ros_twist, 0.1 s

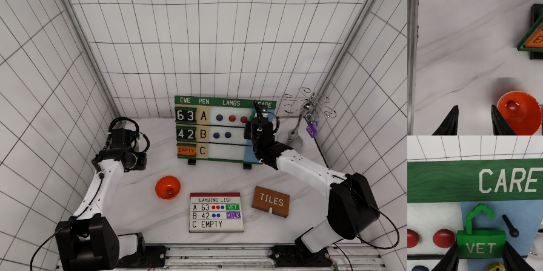R 454 -164 263, 94 -12 -31, -12 -99 1, 51. L 316 327 175, 50 -1 -87, -1 -100 0, 39. Camera -142 57 885, 65 0 -76, 0 -100 -1

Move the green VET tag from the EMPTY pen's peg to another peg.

right_twist: {linear: {x: 0.000, y: 0.000, z: 0.000}, angular: {x: 0.00, y: 0.00, z: 0.00}}
right_gripper: {position: 0.041}
left_twist: {linear: {x: 0.000, y: 0.000, z: 0.000}, angular: {x: 0.00, y: 0.00, z: 0.00}}
left_gripper: {position: 0.038}
